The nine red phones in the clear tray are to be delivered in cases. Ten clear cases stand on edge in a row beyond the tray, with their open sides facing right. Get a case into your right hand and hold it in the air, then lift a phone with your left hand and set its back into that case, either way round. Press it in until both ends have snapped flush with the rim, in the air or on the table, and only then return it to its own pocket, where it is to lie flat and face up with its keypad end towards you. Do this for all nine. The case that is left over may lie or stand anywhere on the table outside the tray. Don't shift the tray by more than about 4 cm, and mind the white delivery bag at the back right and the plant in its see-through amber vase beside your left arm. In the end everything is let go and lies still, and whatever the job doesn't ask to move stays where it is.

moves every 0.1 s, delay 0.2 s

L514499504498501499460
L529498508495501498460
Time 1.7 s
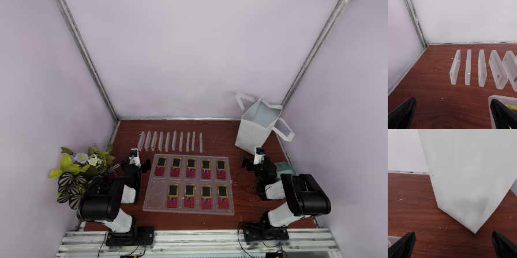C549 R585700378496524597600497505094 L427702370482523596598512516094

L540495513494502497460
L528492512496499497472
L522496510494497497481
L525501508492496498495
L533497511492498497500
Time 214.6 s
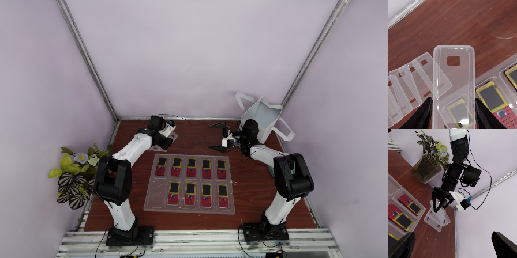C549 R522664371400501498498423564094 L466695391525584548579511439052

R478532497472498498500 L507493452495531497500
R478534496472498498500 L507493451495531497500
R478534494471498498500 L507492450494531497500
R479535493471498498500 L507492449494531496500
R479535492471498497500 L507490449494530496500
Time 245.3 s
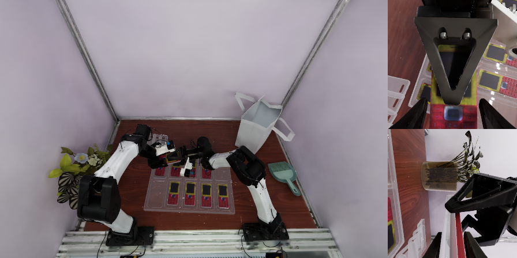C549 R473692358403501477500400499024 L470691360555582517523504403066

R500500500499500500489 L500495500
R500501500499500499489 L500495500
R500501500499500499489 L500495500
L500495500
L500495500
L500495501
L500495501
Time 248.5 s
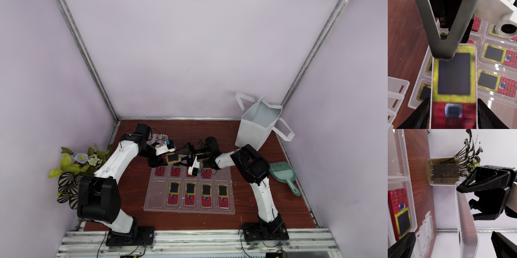C549 R484694362402501480499400502093 L470690360556582516523503403056

R548488504500504499500
R542479506500504500500
R537473508500504500500
R534470509499504499500
R532469507497504499500 L513502501500495500490
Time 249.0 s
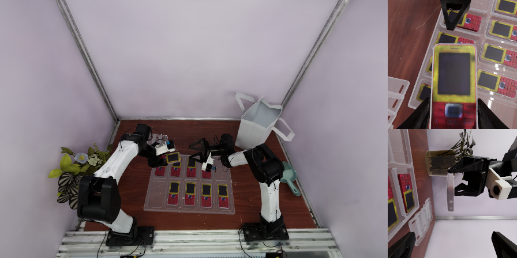C549 R502689367401500487500400500094 L470690360556582516523503403056

R531470506496503498500 L525505502500490499490
R530471505495503498500 L534508502499485499490
R530470504494503498500 L534512503498480500490
R530466503495504499500 L531513508498477500490
R530464503496504499500 L530512511498475500490
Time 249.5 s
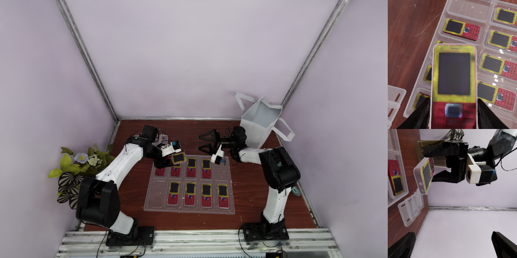C549 R513675372400500494500400498094 L479690359556581519527504404056

R530463500495504499500 L530511512499474499490
R530464498495503499500 L530511513499474499490
R531465496494503499500 L530513513499473499490
R531466493494504500500 L530514514499473500490
R531466491494504500500 L530518515499473500490
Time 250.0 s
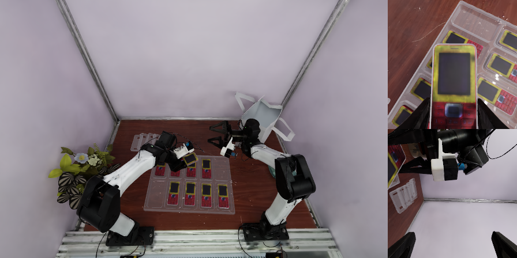C549 R524660374400499502501400497094 L494692358553580528546501411056

R530466489494504500500 L529519515499473500490
R529466486494504500500 L530515517500473500490
R529466484494504500500 L531510519501473499490
R528467482494504500500 L533506520503473498490
R527468479494504500500 L533507519503473498490
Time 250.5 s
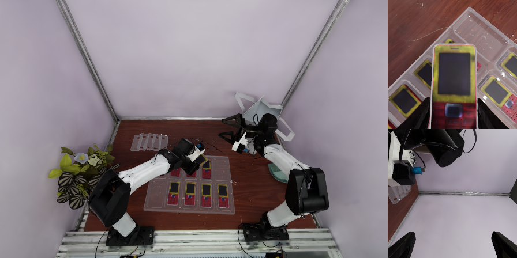C549 R535645372400498509501400497094 L508698358545582535564498423056

R526469477494504500500 L532509518503473498490
R525470475493504500500 L532510517502473498490
R524471472493504500500 L531510517502473499490
R522473470493504500500 L530510516502473499490
R521475468493504500500 L528512513502473500490
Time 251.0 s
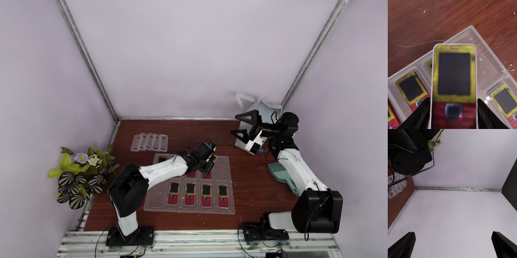C549 R546631364401498516501400496094 L523700360538581544580496440056

R514485478493503500500 L528516511501473501490
R508494488493501501500 L529519510501472502490
R503503497492500501500 L522518510501474503490
R503506501492500501500 L517522508501473503490
R503507501493500501500 L511524507500474504490
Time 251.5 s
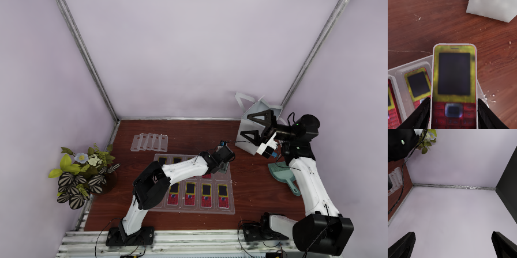C549 R551621355402498520501400495094 L541701362530580552591491460056

R503507501494500501500 L510525508501475504490
R503506501495500500500 L501523506501481505490
R502505501496500500500 L490525504501485507490
R501503501 L484526504502488508490
L486526505503490508490
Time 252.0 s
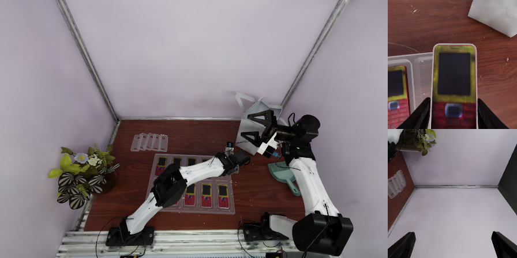C549 R552622355402499520501400500094 L551706363521581555597488481055

L489526506503491508490
L489526505503492507490
L490523504503493507490
R500498500 L491521504503494507490
R500498500 L490523504503494507490
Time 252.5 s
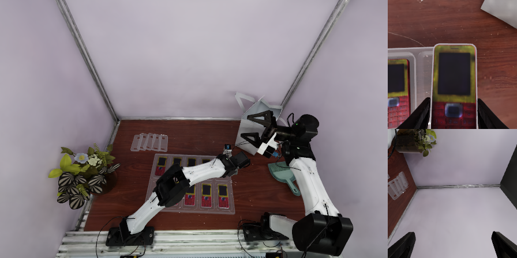C549 R552623355402499520501400502094 L549711363515582555599490487055

L490523504503494507490
L491519504504494507490
L491516504504495507490
L491515504504495506490
L491514505504496506490
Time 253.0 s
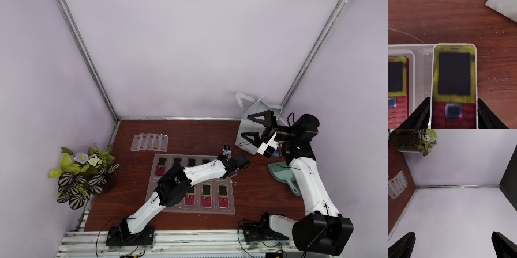C549 R552623355402499520501400501094 L549713362513583554599491489055

L491513505504496506490
L492512504503496506490
L494509503503497504490
L496503502502498503490
L498497502
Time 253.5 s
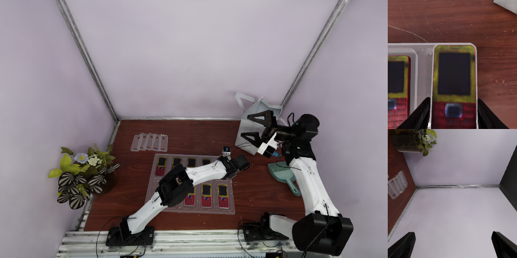C549 R552623355402499520501400501094 L548717363508582556600495492056

L499497501
L500498500
L501498500
L501498500
hold
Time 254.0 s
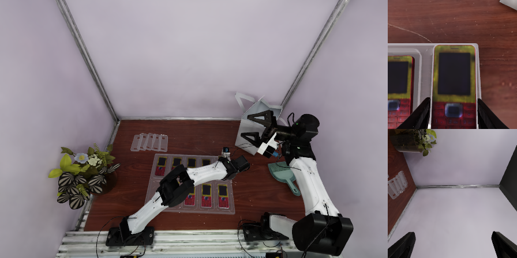C549 R552623355402499520501400501094 L547717363506582558600498493056

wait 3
L499507499
L498513499499500502490
L497519498498500503490
L497525498497500504490
L496524498497500504490
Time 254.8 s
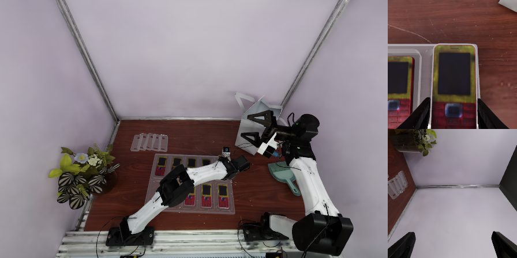C549 R552623355402499520501400501094 L547717363506582558600498493056

L497520498498500503490
L498514498498500502490
L498513499
L497515499498500502490
L497516498498500503490
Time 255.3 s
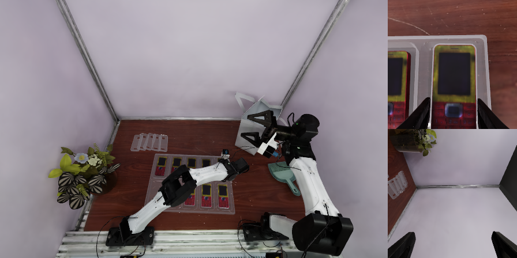C549 R552623355402499520501400501094 L546723363503583556600501493056

L498514498498500502514
L498511499499500501505
L499507499
L498508499
L498508499
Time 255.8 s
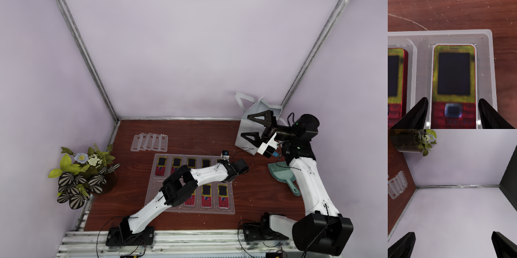C549 R552623355402499520501400501094 L545725363501583555600503493062

L498508499
L498508499
L497507498
L498506499
L501482501501500497500
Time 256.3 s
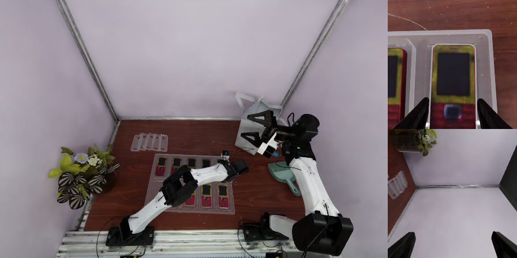C549 R552623355402499520501400501094 L546725363502583555600503493061

L504458502503500492500
L505436503504500492500
L507415504505499491500
L507422505504499492500
L491436510504499495500
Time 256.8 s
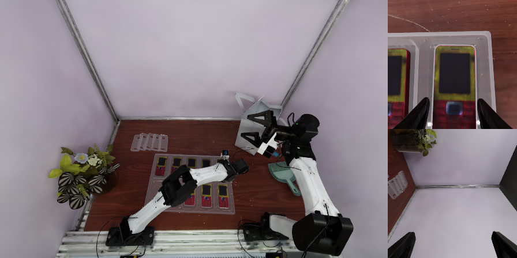C549 R552623355402499520501400501094 L546722363503583556600502493060

L470457513502498500500
L463470513500499503500
L458474520501498503509
L458475523501499502509
L459475522502500501505
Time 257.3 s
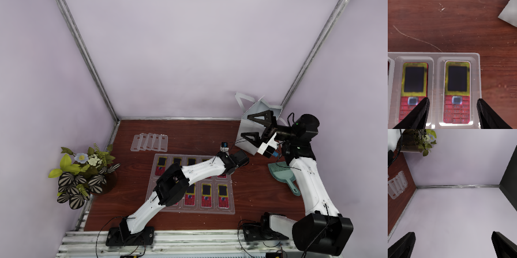C549 R552623355402499520501400501094 L541708366503582558600499495062

L474473518503501498500
L476473518503501497500
L475473519503502497500
L466475522503501499500
L474474519503501498500
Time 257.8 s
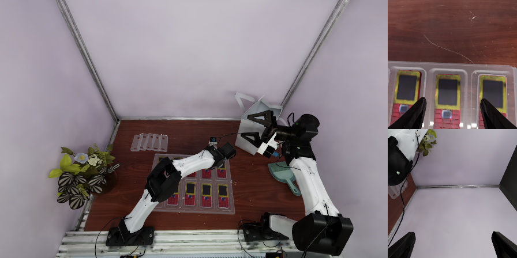C549 R552623355402499520501400501094 L526708372496583556600506498069

L474474520504501498500
L474475519503502498500
L467477521503502499500
L474475519503501498500
L473475520504501498500
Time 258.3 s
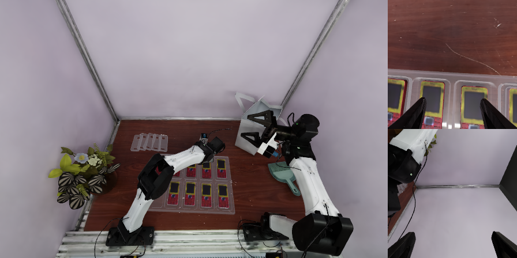C549 R552623355402499520501400501094 L513708379492583555600510500069

L473475519504502498500
L468477520503502499500
L474476519504501499500
L474476520504501499500
L473477519504502499500
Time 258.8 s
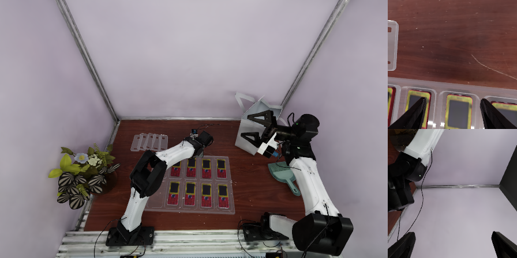C549 R552623355402499520501400501094 L499708385488583554599513503069

L466477521504502500500
L472475519504501499500
L473475520505502499500
L473476520505503499500
L468476522504502499500
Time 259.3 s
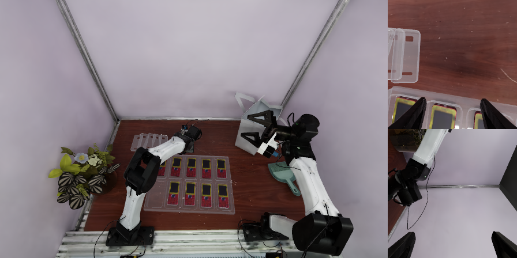C549 R552623355402499520501400501094 L485708392483583553598517505069

L473476519504501499500
L473475520505502499500
L474475521505503500500
L469475524505502500500
L473476521505501500500
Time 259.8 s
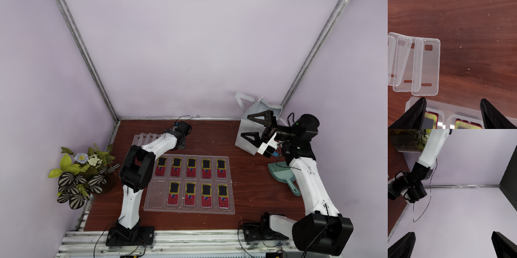C549 R552623355402499520501400501094 L473708397480583552598519506069

L473477523506501500500
L476479524506502500500
L476481526506502500500
L478482524505502500500
L489491518504503500500
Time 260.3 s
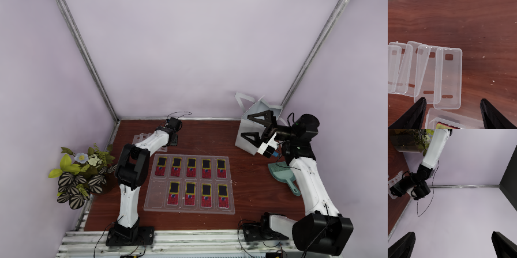C549 R552623355402499520501400501094 L460708402477583551597523507069

L498500512502503500500
L503505508501503500500
L503506507
L502504506
L502503506502502499500
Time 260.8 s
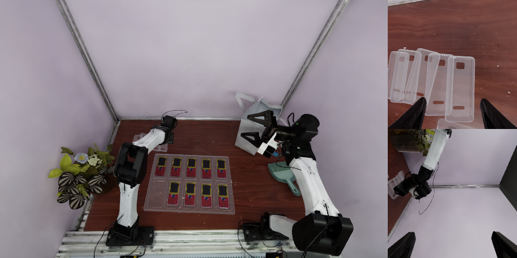C549 R552623355402499520501400501094 L455709406475582552597524507069

L502504505501502500500
L501504505
L501504504
L501500504
L501498504
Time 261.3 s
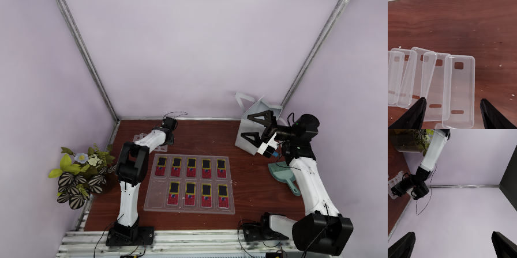C549 R552623355402499520501400501094 L455712406475582551597525507069

L501496505
L501496504
L501496504
L501496504
L501496503
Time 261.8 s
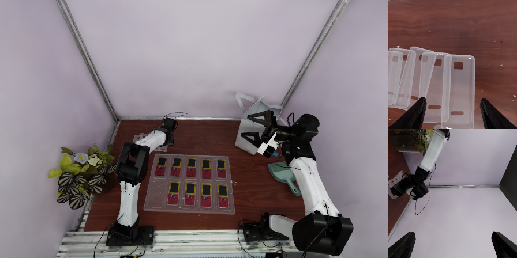C549 R552623355402499520501400501094 L455713406475582551597525506069

L501497503
L500497502
L500498501
L500498501
L499498501
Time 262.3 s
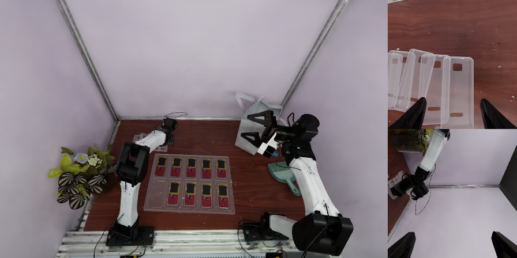C549 R552623355402499520501400501094 L456713407476582552597525505069

L499498501
L499498500
L499498500
L500498500
L500498500
L500498500
L500498500
L500506499498499501500
L500512499496499501500
L499514498496499501500
L499518498495500501500
L499518497495500502500
L499518497495500501500
L499517497495499501500
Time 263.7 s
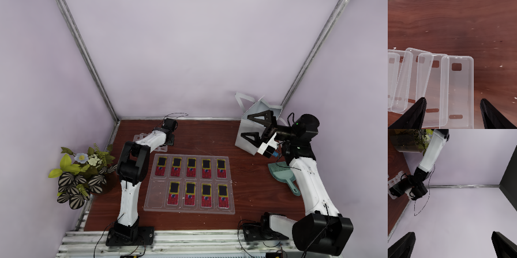C549 R552623355402499520501400501094 L456715407476583551597525505069

L499514497496499501500
L499514497496500501500
L499514497496500501500
L499515497496500501500
L499514497496500501500
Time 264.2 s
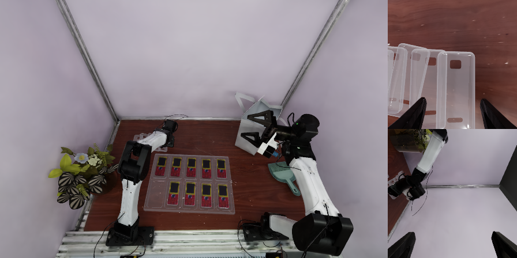C549 R552623355402499520501400501094 L455719406475584549597526504069

L500511498497500501500
L500508498
L500508498
L500508498
L500508498
L500507498
L500504499
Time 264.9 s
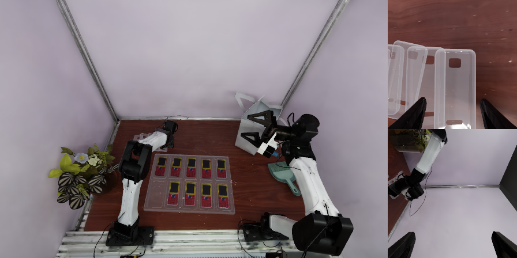C549 R552623355402499520501400501094 L455721406475585547596526504069

hold
hold
hold
hold
hold
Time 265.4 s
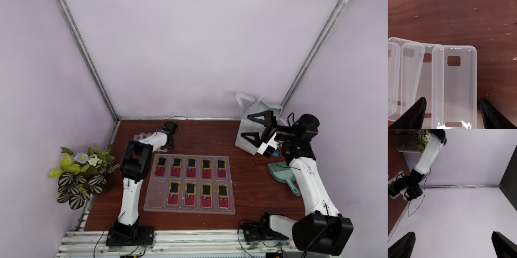C549 R552623355402499520501400501094 L455722405475585546596527503069

hold
L500500500500500500481
L500500500500500500481
L500500500500500500490
hold
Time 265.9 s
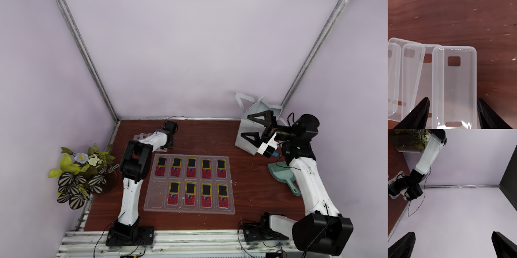C549 R552623355402499520501400501094 L455722405475585546596527503056

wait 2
L501485501503500499500
L501470503507500498500
L501455504510500497500
L501453504510500497500
L502445503513500496500
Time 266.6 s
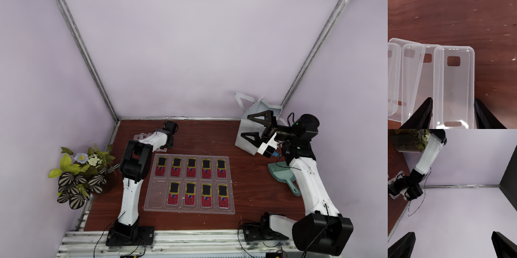C549 R552623355402499520501400501094 L455721406475585546596527503052

L502444501514500496500
L502448499513500496500
R494509510493498502500 L504455492509508496500
R488518520485497503500 L506462485505516496500
R490518519486497503500 L506474486502515497500
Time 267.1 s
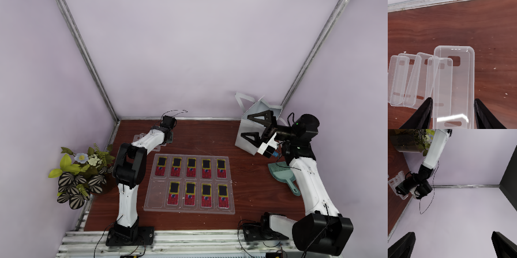C549 R552623355402499520501400502094 L456706407478580556597523506052

R486522520483497503500 L507478484501518497500
R483522519482496504500 L508483480500522497500
R484518514486496503500 L506487481500519497500
R482524517483497503500 L508482480501521497500
R480525516482497503500 L510480480502523496500
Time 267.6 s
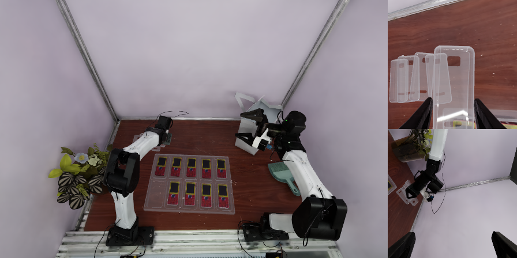C549 R548630363401500516504403523094 L457701400491582557597520487052

R482520512486497502500 L509483482502519496500
R481526514483497502500 L509483480502521496500
R479528513481496502500 L510484477501523496500
R481523510485496502500 L509487479500520497500
R478528509483496502500 L509485476500521497500
